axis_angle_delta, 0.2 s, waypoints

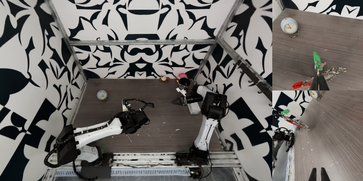R 367 -238 130, 0 94 -34, 61 -27 -75, 9. L 251 121 212, 81 22 -54, 26 -97 -1, 1. Camera -116 62 885, 62 -1 -78, -1 -100 1

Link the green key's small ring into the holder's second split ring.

left position: 0.0 0.0 0.1; rotation: 0.60 0.43 -0.67 0.2; gripper: 0.0
